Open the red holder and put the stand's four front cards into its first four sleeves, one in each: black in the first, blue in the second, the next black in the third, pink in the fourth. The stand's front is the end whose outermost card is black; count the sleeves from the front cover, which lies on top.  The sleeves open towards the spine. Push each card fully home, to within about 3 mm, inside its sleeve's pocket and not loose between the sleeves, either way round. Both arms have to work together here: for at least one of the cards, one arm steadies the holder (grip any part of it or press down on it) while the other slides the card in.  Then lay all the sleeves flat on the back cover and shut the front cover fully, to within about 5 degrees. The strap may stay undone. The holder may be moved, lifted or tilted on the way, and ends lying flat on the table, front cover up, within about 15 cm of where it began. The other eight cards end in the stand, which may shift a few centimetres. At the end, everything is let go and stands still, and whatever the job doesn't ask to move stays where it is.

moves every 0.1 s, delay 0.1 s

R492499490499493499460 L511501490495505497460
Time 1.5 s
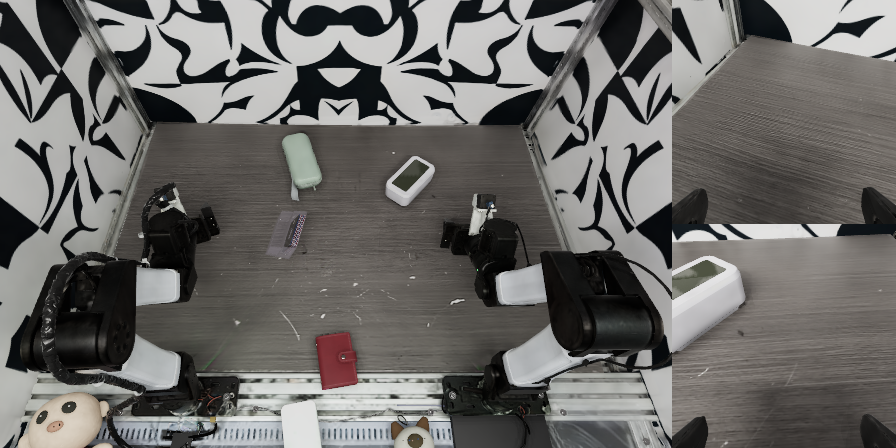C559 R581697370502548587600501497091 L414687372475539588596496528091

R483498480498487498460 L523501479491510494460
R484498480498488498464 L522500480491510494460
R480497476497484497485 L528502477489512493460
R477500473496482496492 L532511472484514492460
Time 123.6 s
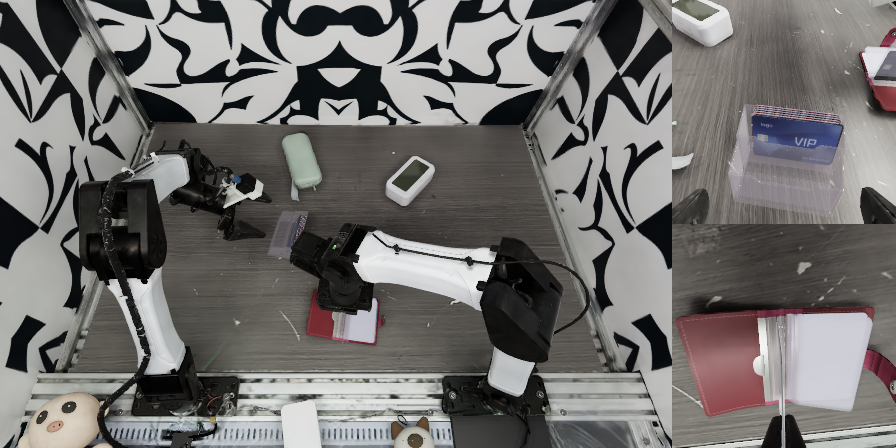C559 R507692314501600499599498486001 L462685366586551496496500400090

R495514499498500496500
R496515499498500496500
R496516499498500496500
R497517499498500496500
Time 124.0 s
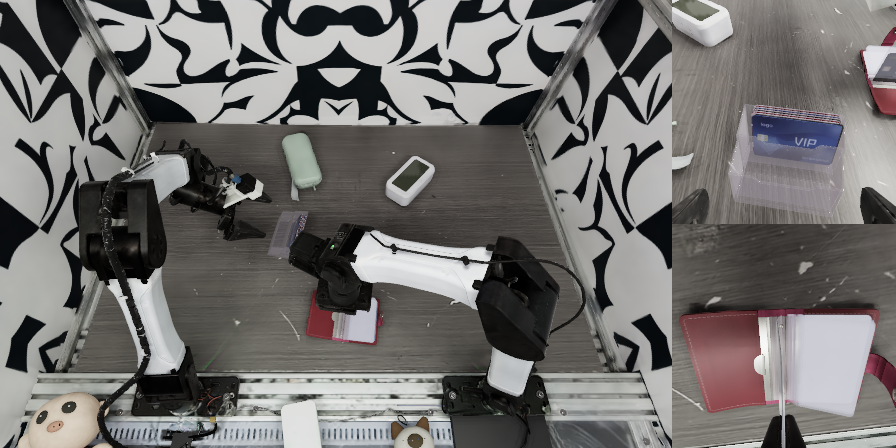C559 R507693314502600498599498486001 L462685366586551496496500400090

R498518498498500496500
R498518498498500496500
R498518498498500496500
R498518498498500496500
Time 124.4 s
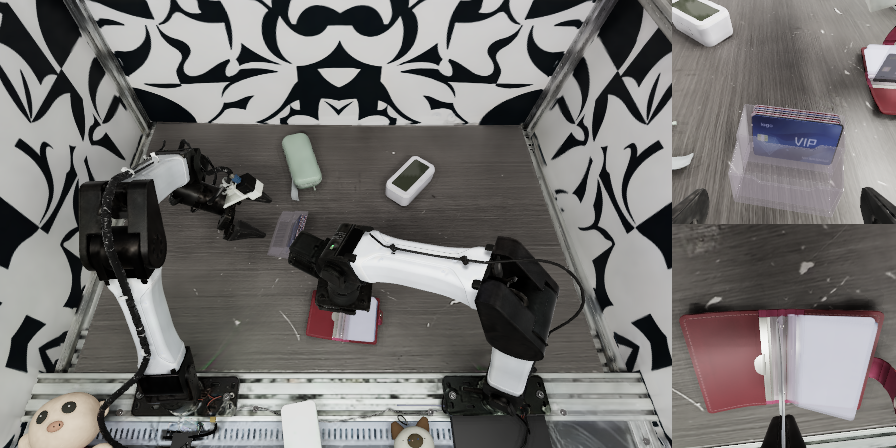C559 R507693314502600498599498486001 L462685366586551496496500400090

R498518498498500496500
R498518498498500496500
R498517498498500496500
R499517498498500496500
R499517498498500496500
R499517498498500496500
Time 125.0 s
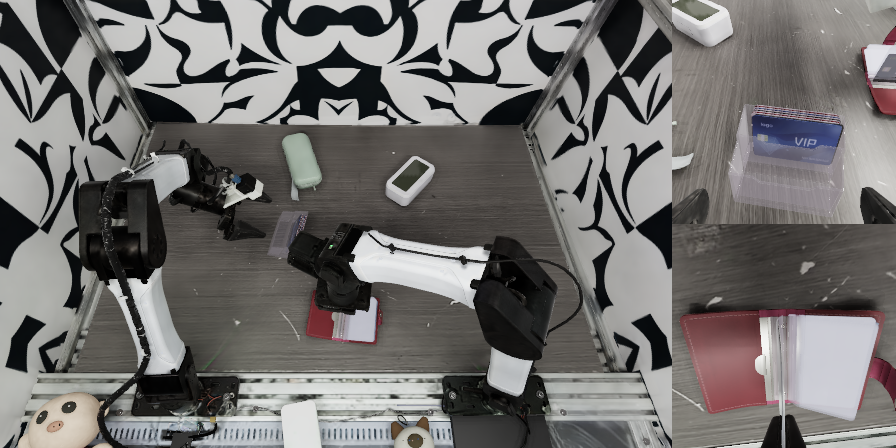C559 R506693314503600498599497486002 L462685366586551496496500400090

R499517498498500496500
R500514500499500496509
R501512501499500495500
R500515501499500495500
R499519501499500495500
R499519501499500496500
R497520501500500496500
R495522501500500496500
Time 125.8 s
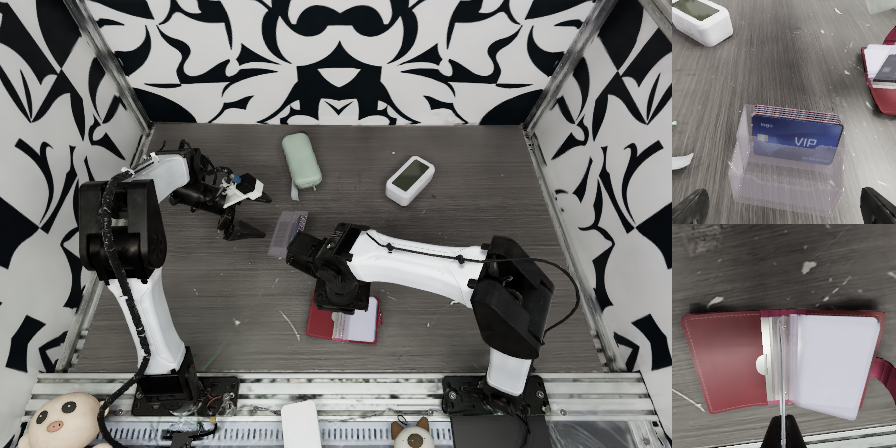C559 R506693314503600498599497486002 L462685366586551496496500400090

R494522501499500496500
R494523501499500495500
R494523501499500495500
R496523501499500495500
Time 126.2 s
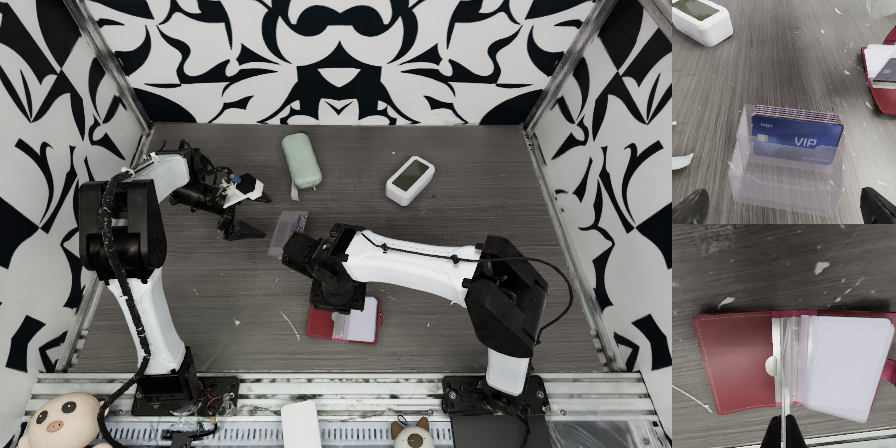C559 R503693315502600498599497486002 L462685366586551496496500400090

R499522500499500495500
R502521500499500495500
R502521500499500495500
R503521500499500495500
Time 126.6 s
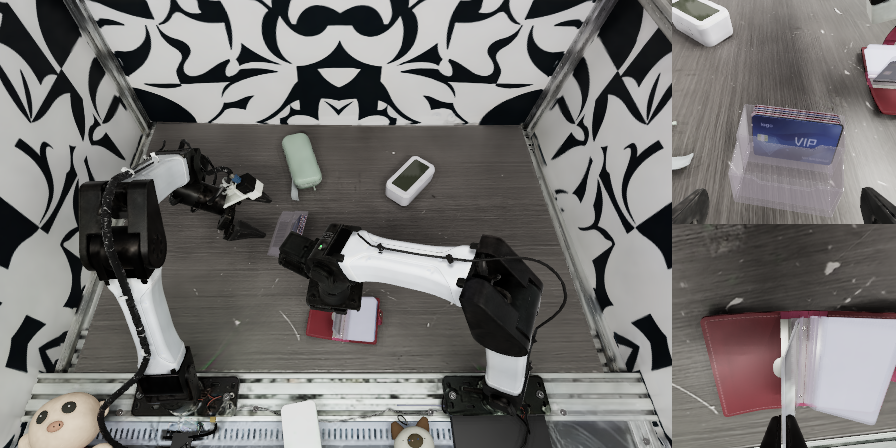C559 R502694315502600498599498486002 L462685366586551496496500400090

R503520500499500495500
R503520500499500495500
R504520500499500494500
R504520500499500494500
R504520500499500494500
R504520500499500494500
R499514500498501494524 L500500500500500500460
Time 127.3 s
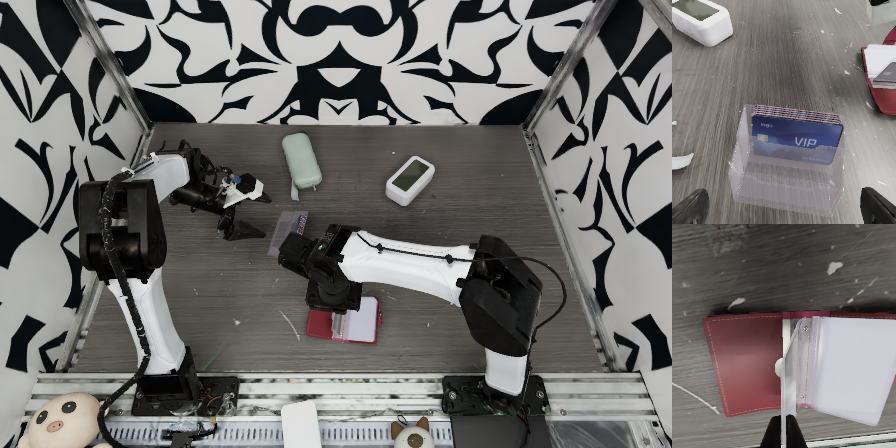C559 R502694315502600499599498486002 L462685366586551496496500400090

R493507500498501493524 L500500500500500500460
R486509502499501495514 L500500500500500500460
R480506503501500499500 L500500500500500500460
R485511502 L500500500500500500460
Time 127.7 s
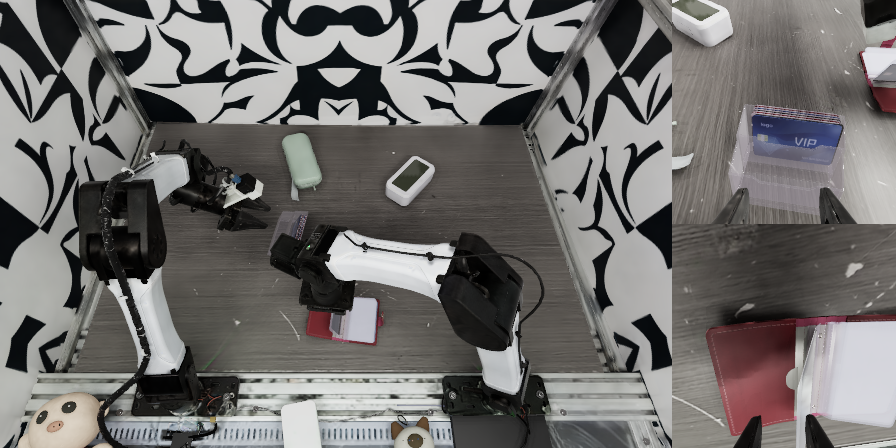C559 R498697316504600497599496486025 L462685366586551496496500400022

R489516501 L500500500500500500478
R490517502
R489516502
R489514503
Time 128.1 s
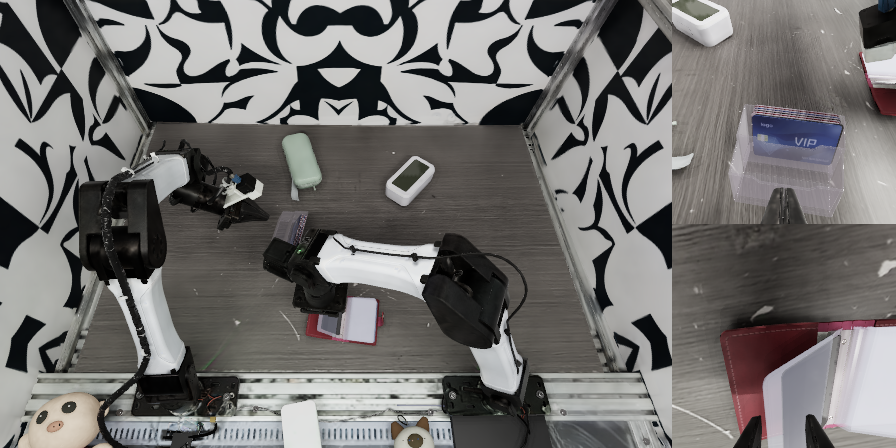C559 R496701316505600497599494486025 L462685366586551496496500400000

R489514503
R491514502
R492515502
R496513500500500498500
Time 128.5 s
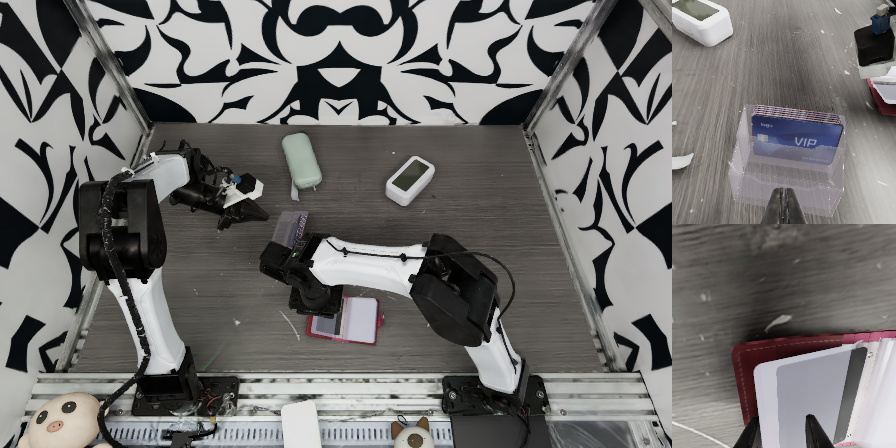C559 R493705316505600497599495486025 L462685366586551496496500400000

R499511500
R502502499500500497500
R503496498500500496500
R503496498500500496500
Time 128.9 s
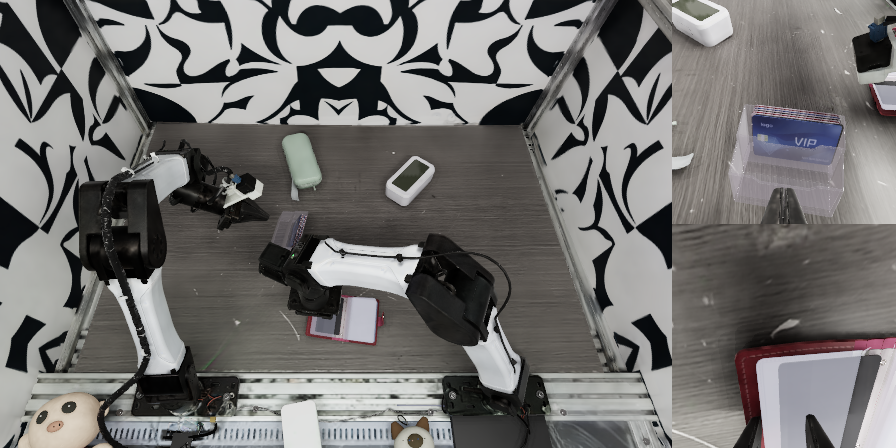C559 R493706316505600497599495486025 L462685366586551496496500400000

R503492499500500497500
R504490499500500497500
R505488499
R504485500
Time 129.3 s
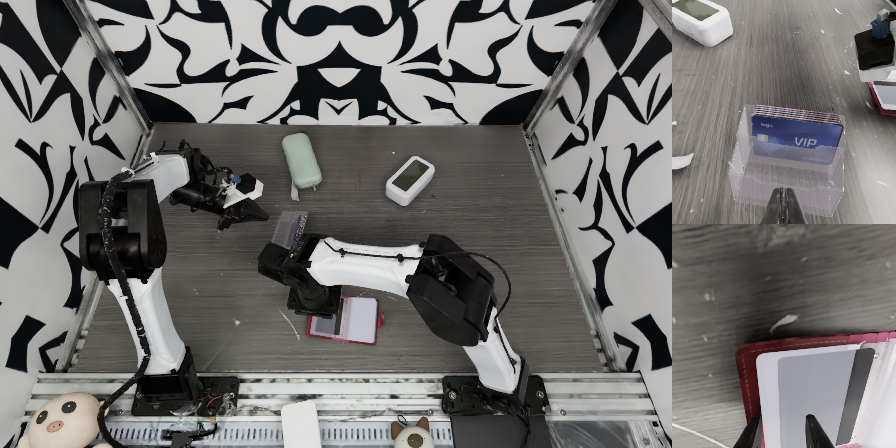C559 R493705316506600497599494487025 L462685366586551496496500400000

R504484500
R503483500
R503482500
R503483501
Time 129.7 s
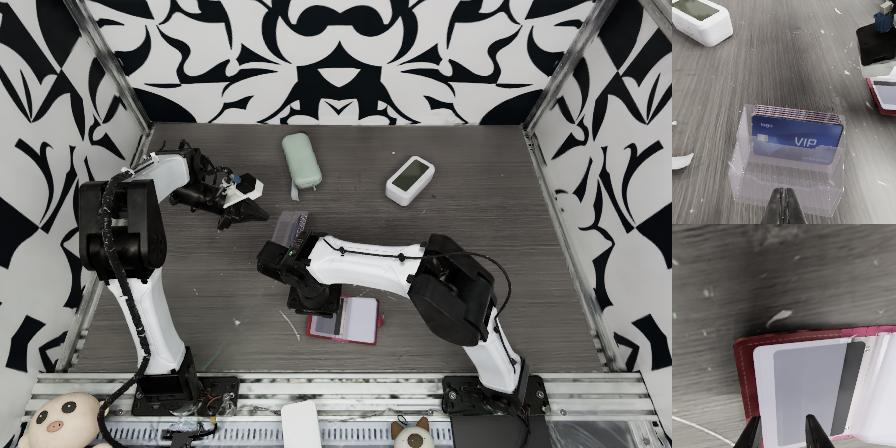C559 R494703316507600496599492487025 L462685366586551496496500400000

R503484501
R503486501
R502486501
R501487501
